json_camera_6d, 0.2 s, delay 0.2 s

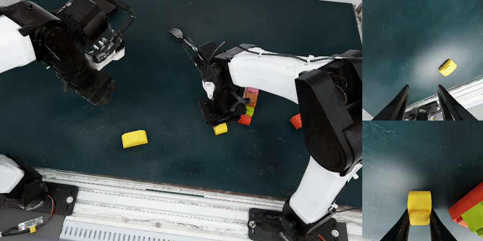R 100 4 765, 0 46 89, 96 -25 13, 31. L -193 -67 667, 10 31 95, 80 54 -26, 54. Camera 700, 1 -45 -89
{"right": {"position": [0.100, 0.004, 0.765], "rotation": [-0.283, -0.852, 0.441, 0.959, -0.251, 0.131], "gripper": 0.031}, "left": {"position": [-0.193, -0.067, 0.667], "rotation": [0.587, -0.786, 0.196, 0.804, 0.535, -0.260], "gripper": 0.054}}

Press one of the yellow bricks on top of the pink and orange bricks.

{"right": {"position": [0.100, -0.002, 0.754], "rotation": [-0.284, -0.851, 0.441, 0.959, -0.252, 0.131], "gripper": 0.000}, "left": {"position": [-0.193, -0.067, 0.667], "rotation": [0.587, -0.785, 0.198, 0.804, 0.535, -0.260], "gripper": 0.054}}
